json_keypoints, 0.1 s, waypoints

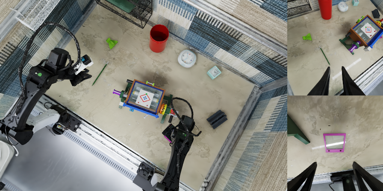R 231 -277 88, -2 -1 -100, -20 -98 1, 87. L 263 248 243, 47 -38 -79, -50 -86 12, 27. Camera 163 -126 1189, 16 9 -98, 53 -85 0
{"right": {"points": [233.2, -275.6, 207.8, 242.2, -224.2, 87.2, 220.2, -329.0, 88.4]}, "left": {"points": [205.7, 294.2, 338.4, 250.7, 227.9, 246.0, 274.4, 268.4, 240.5]}}

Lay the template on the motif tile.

{"right": {"points": [230.7, -276.1, 195.3, 241.0, -223.9, 75.1, 220.1, -329.3, 75.6]}, "left": {"points": [205.4, 294.3, 338.4, 250.6, 228.3, 246.0, 274.1, 268.0, 240.8]}}
